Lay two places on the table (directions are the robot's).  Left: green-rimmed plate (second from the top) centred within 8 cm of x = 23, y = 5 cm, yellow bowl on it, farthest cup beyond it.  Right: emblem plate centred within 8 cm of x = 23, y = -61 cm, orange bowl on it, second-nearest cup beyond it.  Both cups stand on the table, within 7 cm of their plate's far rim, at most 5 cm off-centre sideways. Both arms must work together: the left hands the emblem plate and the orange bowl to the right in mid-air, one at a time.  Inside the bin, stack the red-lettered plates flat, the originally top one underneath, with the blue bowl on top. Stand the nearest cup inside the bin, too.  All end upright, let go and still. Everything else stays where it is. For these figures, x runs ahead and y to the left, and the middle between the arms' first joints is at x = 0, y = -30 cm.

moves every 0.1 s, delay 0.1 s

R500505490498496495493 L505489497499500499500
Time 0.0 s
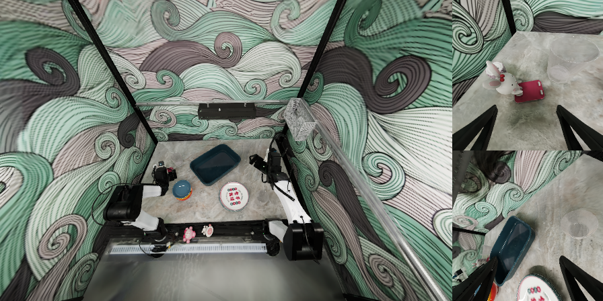C549 R549671379473552581576564484094 L393711383467553578594511532093

R499510479497492490493 L509477495498500497500
R499514469495488484488 L513463493498500496500
R498515462495485481492 L515452495500499495500
R498517460494484479488 L517455492498499494494
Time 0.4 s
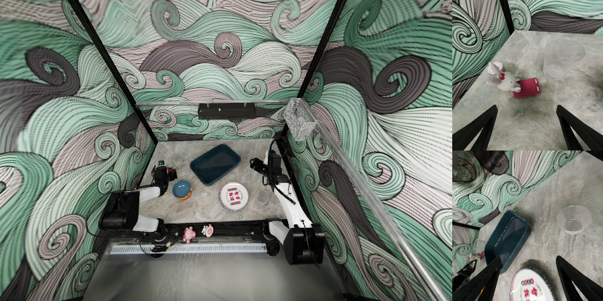C549 R549673372473558577583555488080 L397703381471555578595509529093

R499521459493483478492 L519464486494498493494
R499524458492483477488 L521471481491498492493
R498524458491482477492 L524473478491498491500
R498524457491482477487 L526477475491497490493
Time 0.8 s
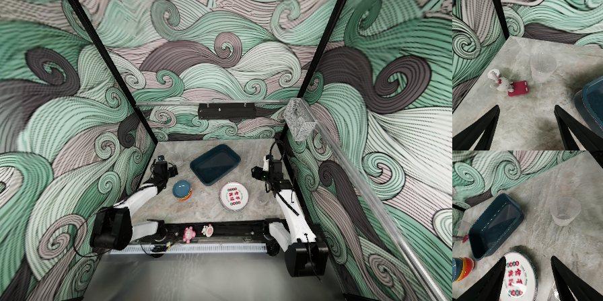C549 R548678361475567569593537498065 L406691378477560577596502527084

R499524457491482477491 L528481473491497490495
R500525456491483476488 L529486472490496489493
R501524457491483476492 L530489472490496489495
R503524457491484476488 L530491472491495488493
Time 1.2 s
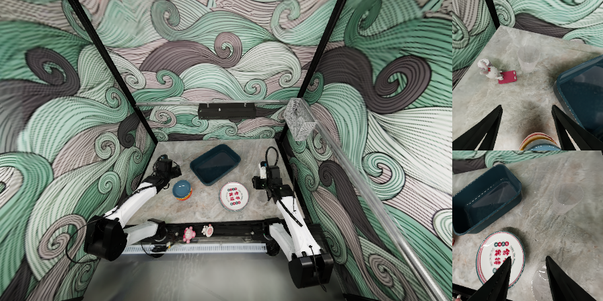C549 R547683349479577561598517513049 L418687371486569571597494525076

R505524458491484477491 L530491472492495488495
R505523460491486478489 L529491473492495488493
R506521462491487479493 L529489474493495488495
R507515474494492484500 L531489475493495488493
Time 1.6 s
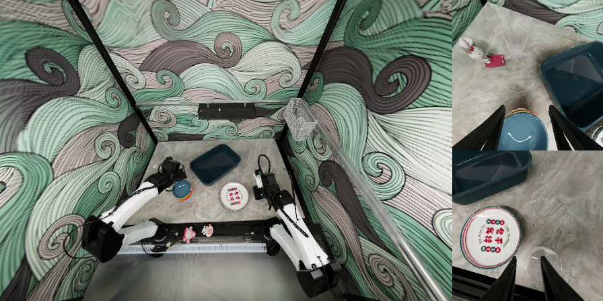C549 R545688338484583554596499529035 L430686363495576564596485526067

R508511484495496489500 L532491475493495487495
R508507492497500494500 L533494475492496487492
R505504495498499496500 L533498475491496487495
R503503495498499497500 L534501475491496487493
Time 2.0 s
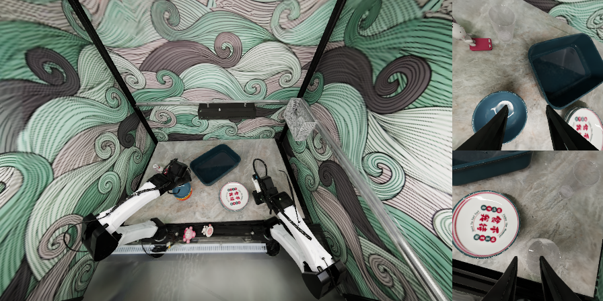C549 R547690335489585551595493531034 L442685355504581559593475527058

R503503496498499497500 L535503476491496487495
R502502496 L535504477491496486493
R501502498 L535505478491497486495
L536506479492497486493
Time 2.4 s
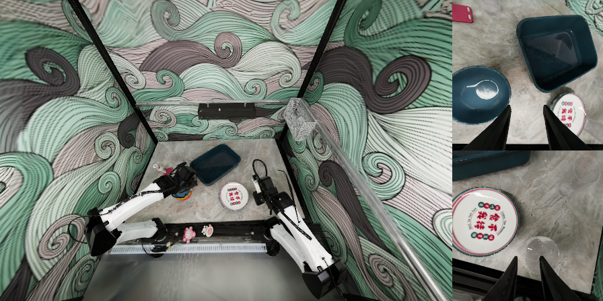C549 R547691334491586550594491532034 L454688348514584552590467529049

L537508479492497487495
L537511480492497486493
L537513481492497486495
L536515481492497487493
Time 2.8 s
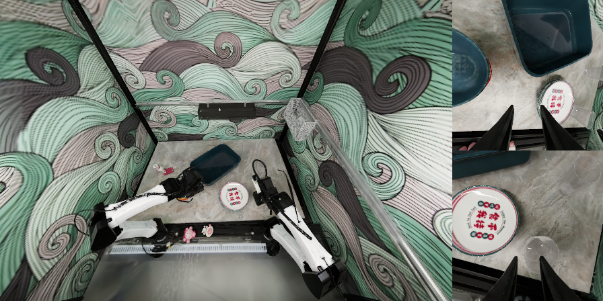C549 R547691334491586550594491532034 L465691341525586545585459532040

L537517480492498487495
L538517480492498487493
L537516480492498487500
L527509487494497489500
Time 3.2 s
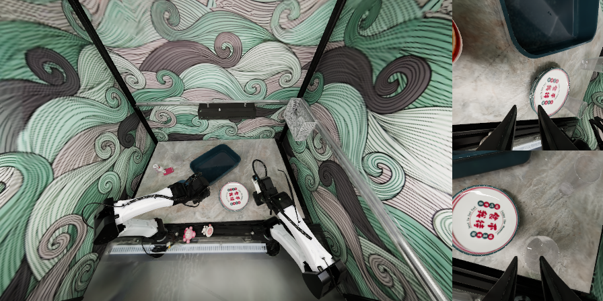C549 R547691334491586549594491532034 L476697334534586538581453535032

L524508489495497490500
L522507490496498491500
L522509489496499492500
L518508490496499494500
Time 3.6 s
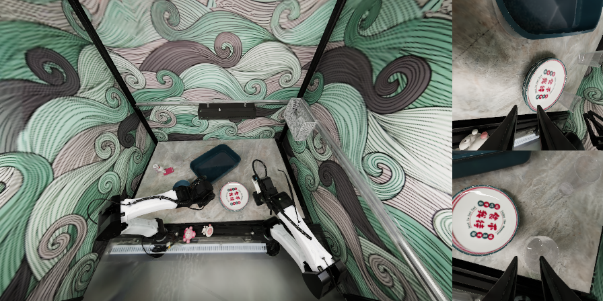C549 R547691334491586549594491532034 L483700330541584535576447538032

L515505493497499494492
L513504495497499495492
L511505494497499496500
L510506494497499497500
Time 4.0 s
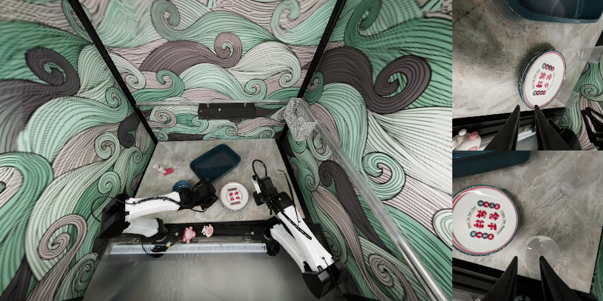C549 R547691334491587549594491532034 L487701329545583533573445540024

L509505494498499497500
L508505495498500497500
L508505495498500497500
L505505496
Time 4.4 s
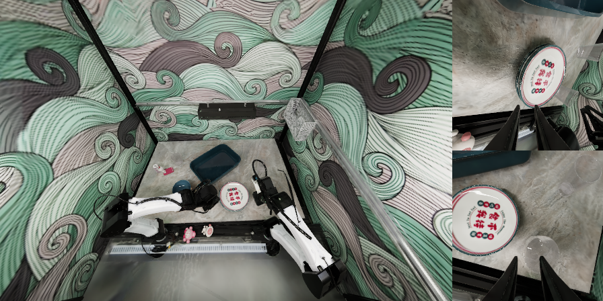C549 R547691334491587549594491532034 L490702327547582532571443541024

L504503497
L502502498
L501502498
L501502498
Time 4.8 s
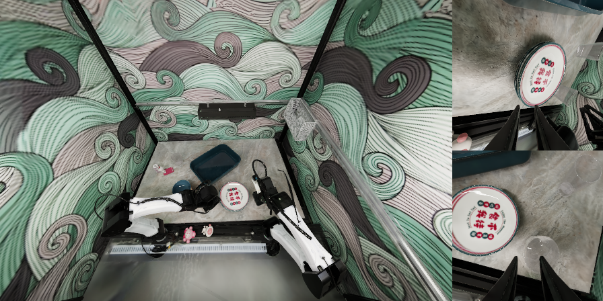C549 R547691334491587549594491532034 L491702327548582532571442541024

L501503498
L500503499
L500502499
hold
hold
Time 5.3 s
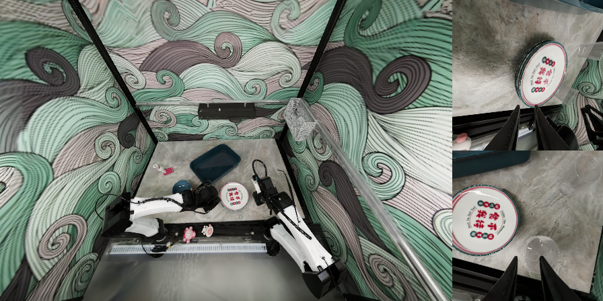C549 R547691334491587549594491532034 L491703326548582531571443542024

hold
R499511499 L502511501
R499524499 L505521501
R499532498 L507528501
R499528501503501502500 L509525502
R498516505505501502500 L510514504501500497500
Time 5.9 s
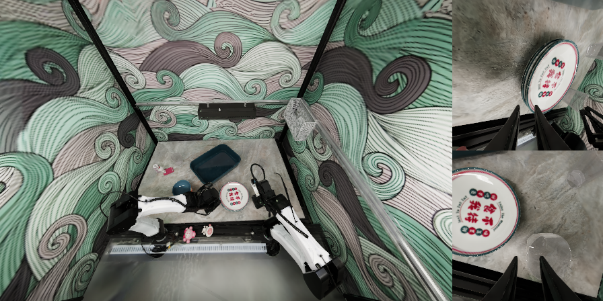C549 R548702331492589546593491534034 L491712326545584530573446542024

R497511507505502502500 L511507505502499496500
R497508508505502502500 L510504506502500497500
R499506507504502502500 L508503505
R500501506503502502500 L504501504
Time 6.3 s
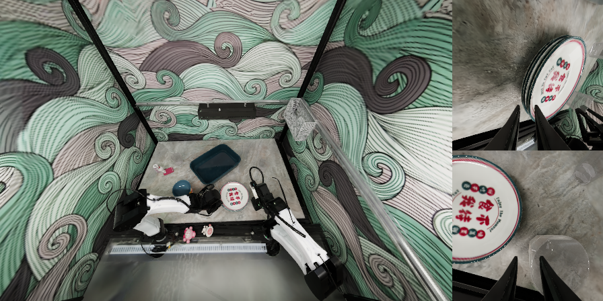C549 R547707332491588547593491535034 L494715327547583530572444542024

R500496506503502502500 L502498503
R500496504503502501500 L502498502
R500497503 L501498502
R501497503 L501498502
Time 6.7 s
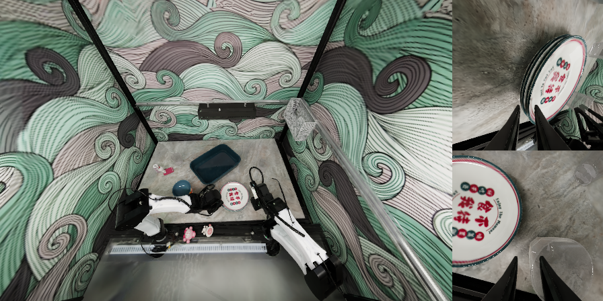C549 R547707333491587548593491534034 L494715327548582531571443542024

R501498502 L500499502
R501498502
hold
R501500501500501500473 L500499501500500500482
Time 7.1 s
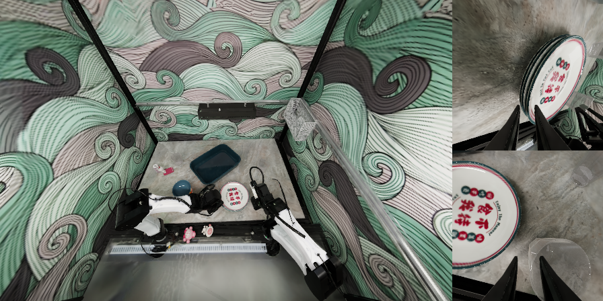C549 R547706333491586550594491533034 L494715327548582531571443542024

R501500500500500500473 L500499501500500500482
R500500500500500500487 L500499500500500500492
hold
hold
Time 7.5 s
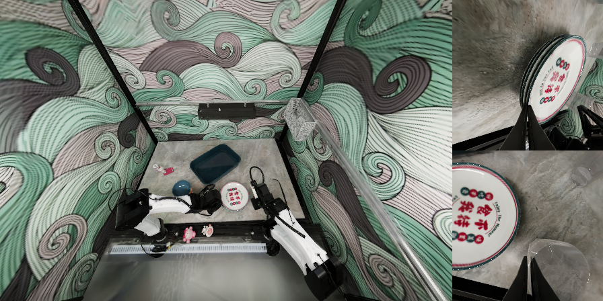C549 R547706333491586550594491532007 L494715327548582531571443542004

hold
R500500499499500500493 L500499500500500500496
R500500499499499500493
R500500499499499500494
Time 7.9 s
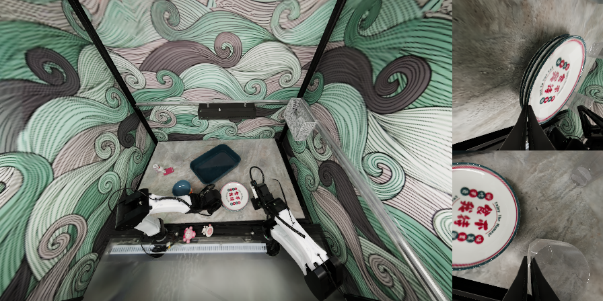C549 R547706333491586550594491532007 L494715327548582531571443542004

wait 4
R500496499
R500493499
R500490499
R500487501
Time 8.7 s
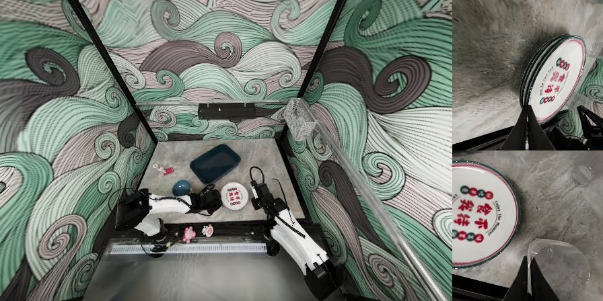C549 R547706333491587548594491533007 L494715327548582531571443542004

R499484503
R498484503
R498486503
R498489503
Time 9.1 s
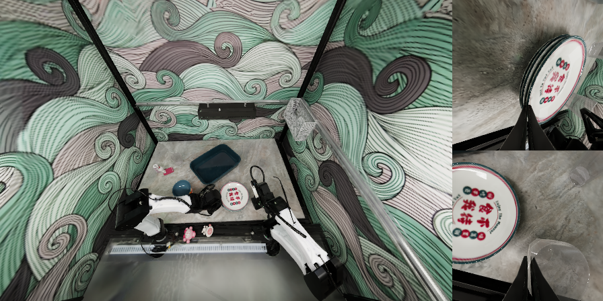C549 R547704332492587548594491533007 L494715327548582531571443542004

R498492503
R498492503
R498492504503500501494
R498492504503500501494
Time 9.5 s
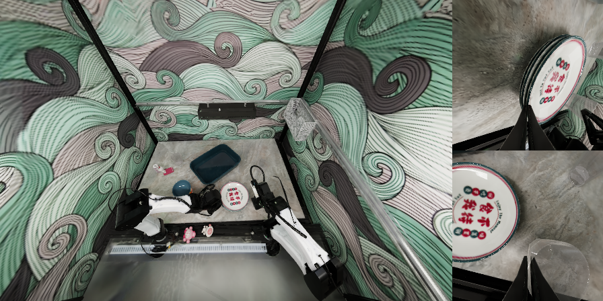C549 R547703332492588547594491533007 L494715327548582531571443542004

R498493504503500501494
R499495503
R499497502
R499498502
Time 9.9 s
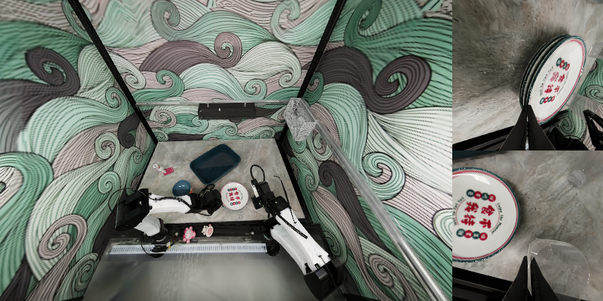C549 R547702333491587549594491533007 L494715327548582531571443542004

R499498502
R499498502
R499498502
R499499501
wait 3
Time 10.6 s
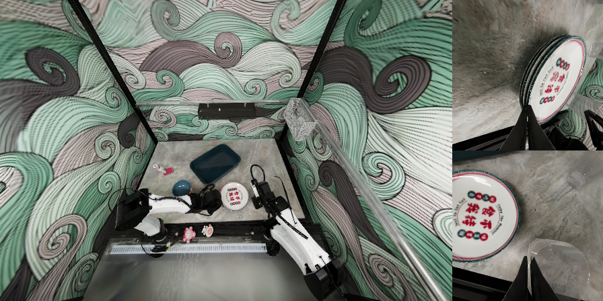C549 R547701333491587549594491533007 L494715327548582531571443542004

hold
hold
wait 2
L500486500
L500472500
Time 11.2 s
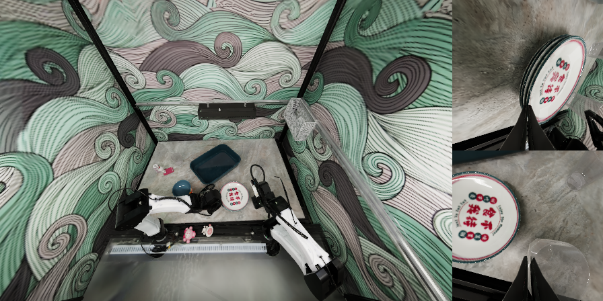C549 R547701333491586550594491533007 L494715327547583531571444542004

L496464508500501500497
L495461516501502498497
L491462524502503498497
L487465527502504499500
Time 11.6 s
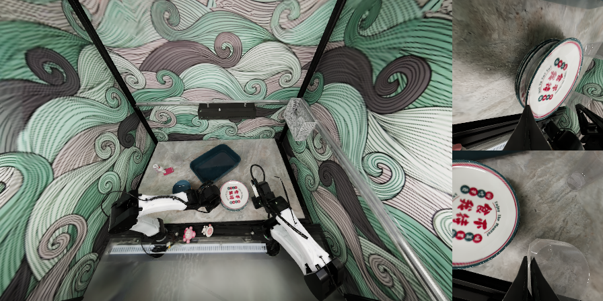C549 R547701333491586550594491533007 L492703330548582530571443541000

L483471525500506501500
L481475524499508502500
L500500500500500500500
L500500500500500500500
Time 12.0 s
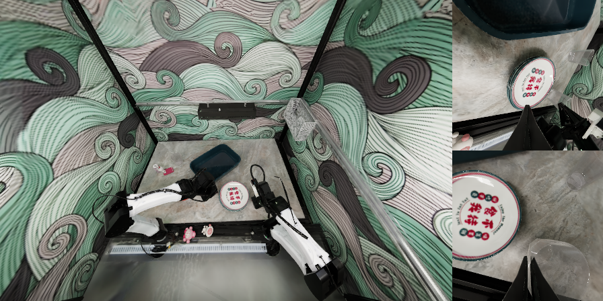C549 R547701333491586550594491533007 L487694340549582530571442540000

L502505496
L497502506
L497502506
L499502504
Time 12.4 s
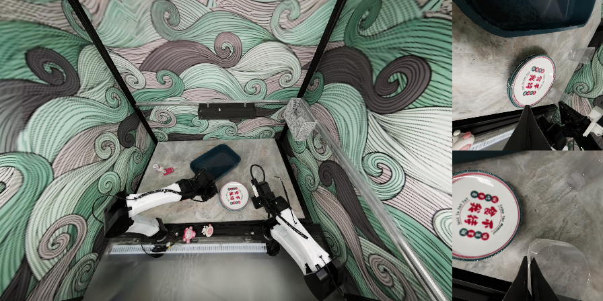C549 R547701333491586550594491533007 L489695337549582529572443539000

L499502503
L499502503
L501509498500499500514
L503517493500500500509
L504523488500500500514
L505524488500500500506
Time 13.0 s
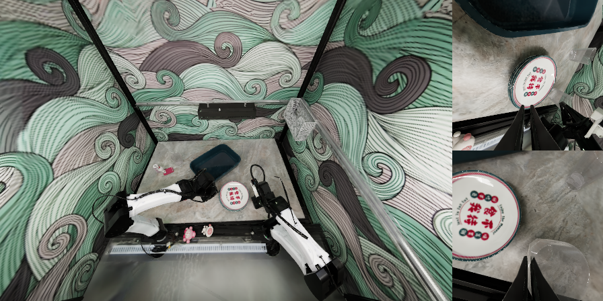C549 R547701333491586550594491533007 L488698336549583528573444539012

L506519490501500499505
L506515495
L505514496501499499508
L505514496501499500508
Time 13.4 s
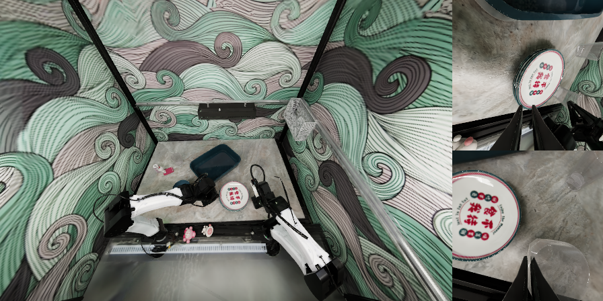C549 R547701333491586550594491533007 L489702332550582527573443538020

L504514496
L503516495
L502516495
L502515496
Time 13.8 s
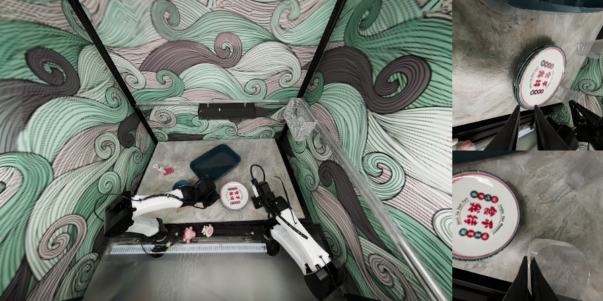C549 R547701333491586550594491533007 L490704331551582528573442537024

L502512498
L501510500
L500509500
L500510500
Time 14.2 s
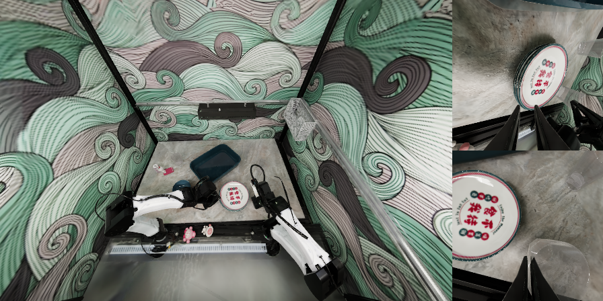C549 R547701333491586550594491533007 L491704331551581528573442537024

L500510499
L499509499
L500505500
hold
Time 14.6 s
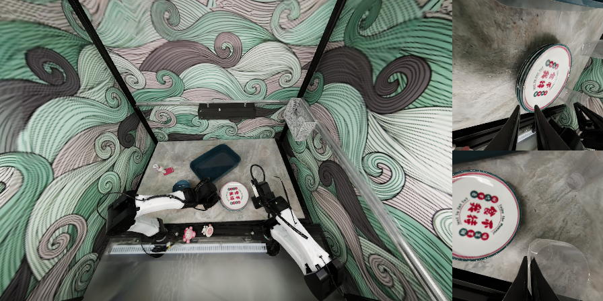C549 R547701333491586550594491533007 L490707330549582528573443538024

hold
hold
hold
hold
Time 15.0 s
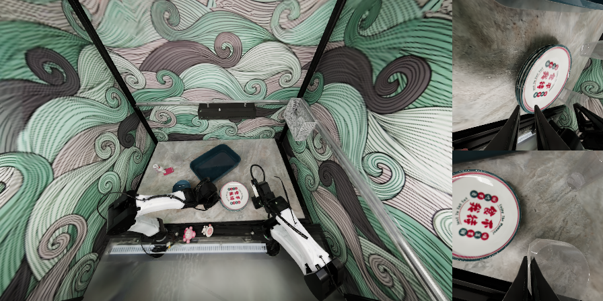C549 R547701333491586550594491533007 L491707331550582529573443538024

L502507498499501500500
L503512498499502500500
L504515497
L505513497
L507509498500503498500
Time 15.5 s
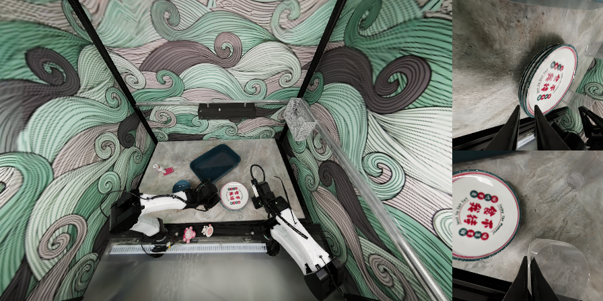C549 R547701333491586550594491533007 L491711330548583528574444538024

L507506499500503498500
L506506498500503498500
L505504498500503499500
L505505498500503499500
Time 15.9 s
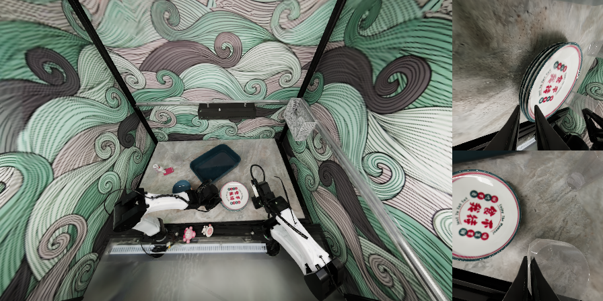C549 R547701333491586550594491533007 L492714331549582528573443538024

L506506498499503499500
L505505498
L504503498
L503500497
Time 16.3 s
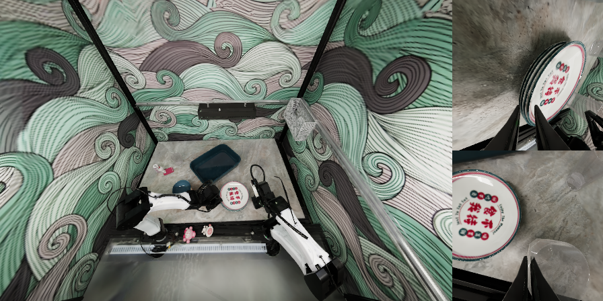C549 R547701333491586550594491533007 L493715331549583528573444538024

L503499497
L502499497
L502500497
L502500498
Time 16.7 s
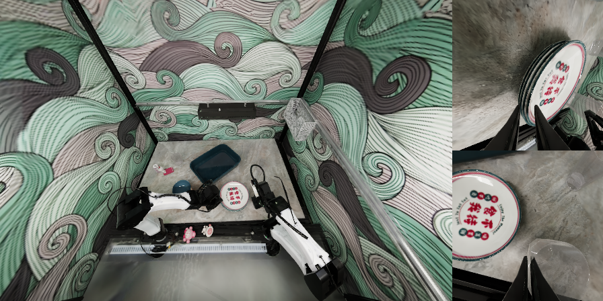C549 R547701333491586550594491533007 L493715331550582527573443537024

hold
hold
L500499500501500500482
L500499500501500500482
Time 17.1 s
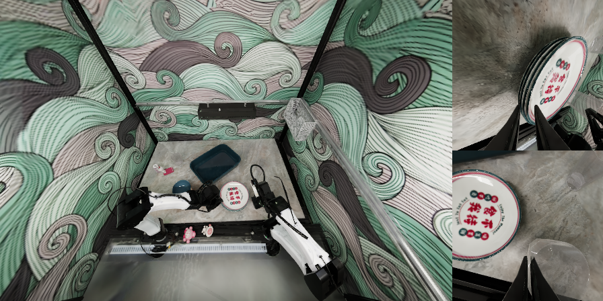C549 R547701333491586550594491533007 L494715330550582526574443536014

L500499501501500500492
hold
hold
L501498501
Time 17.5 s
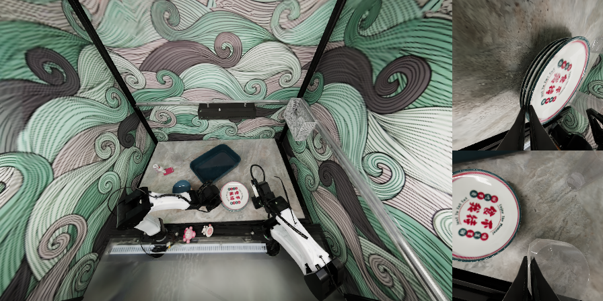C549 R547701333491586550594491533007 L493715330550583526574444536008

L501498501501500500493
L501498501501500500493
L501499501501500500493
hold
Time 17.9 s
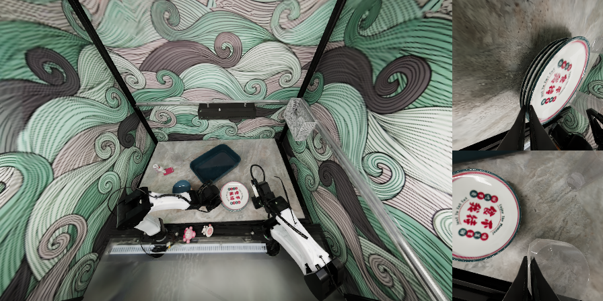C549 R547701333491586550594491533007 L493715330550583526574444536008

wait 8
L501499501500500499514
L501499500500500499506
hold
hold
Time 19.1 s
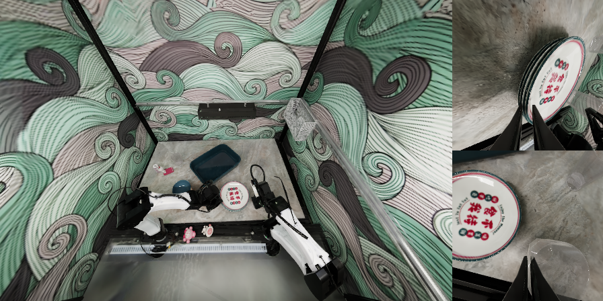C549 R547701333491586550594491533007 L494715330551582527574443535014

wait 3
L498500499
L498499499
L498499499
L498499499
L498499499499499500493
L498499499499499500493
L499498500
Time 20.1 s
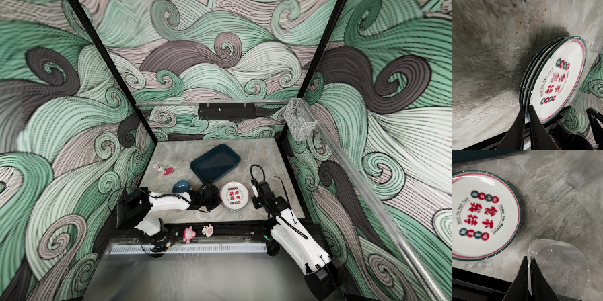C549 R547701333491586550594491533007 L494715330550582527574443535004

L499498500
L499499499
L499499499
L499499499500500500496
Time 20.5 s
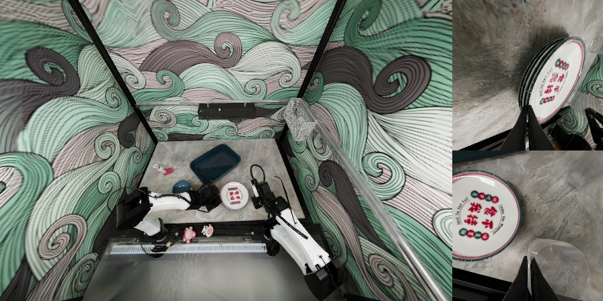C549 R547701333491586550594491533007 L494715330551582527574443536004

hold
L499501499
L499502499
L499502499
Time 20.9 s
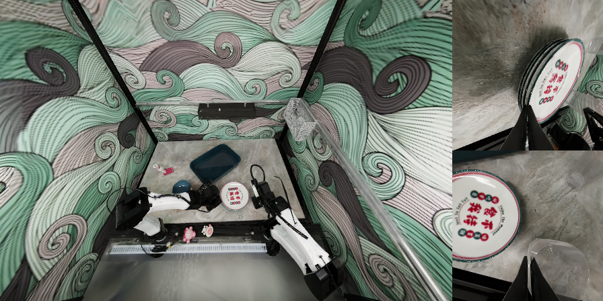C549 R547701333491586550594491533007 L494714330551582527573442536004

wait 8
L499497500
L499493500
L499489500
L500486500
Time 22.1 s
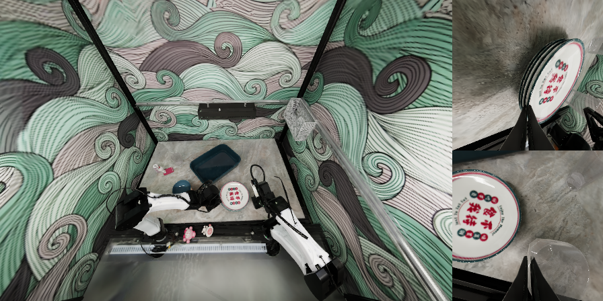C549 R547701333491586550594491533007 L493714330550582527574443536004

L502482501
L504480502
L507481504
L509482505
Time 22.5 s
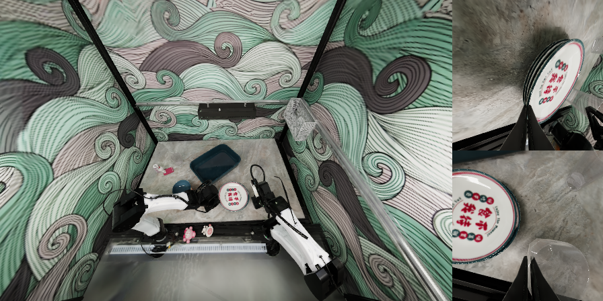C549 R547701333491586550594491533007 L491713329548584525576446537004

L510484505501500496497
L510484506502500496497
L511484506502500496497
L511484506502500496497
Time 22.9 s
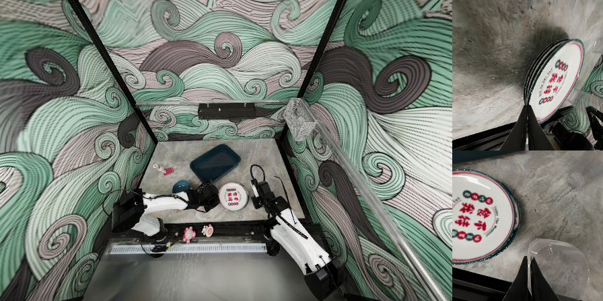C549 R547701333491586550594491533007 L491713329547585525576447537004

L510485505502500496497
L509489504502500496497
L505493503501500497497
L503496502
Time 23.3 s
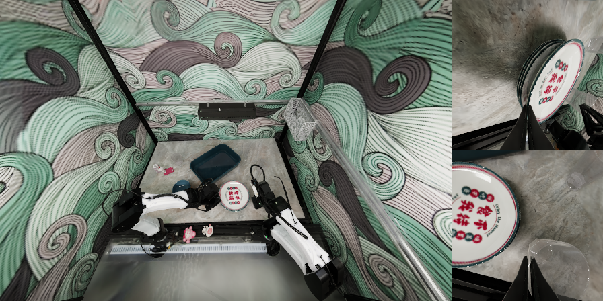C549 R547701333491586550594491533007 L492710330549583526575445536004

L503496502
L504497501
L503497501
L503498501
L502498501
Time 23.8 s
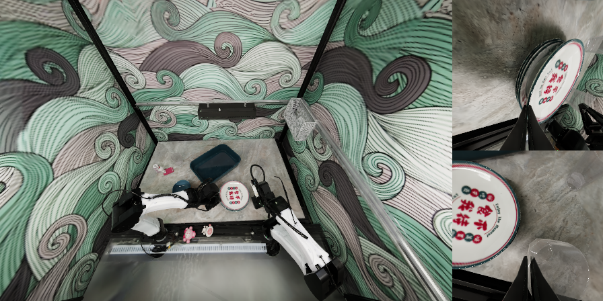C549 R547701333491586550594491533007 L493709330549583526575444536004

L502499501
hold
hold
hold
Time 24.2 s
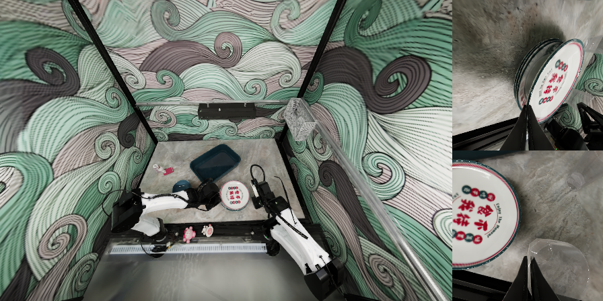C549 R547701333491586550594491533007 L493709330550582526574443536004

hold
hold
L495490503
L490480505
L485474512
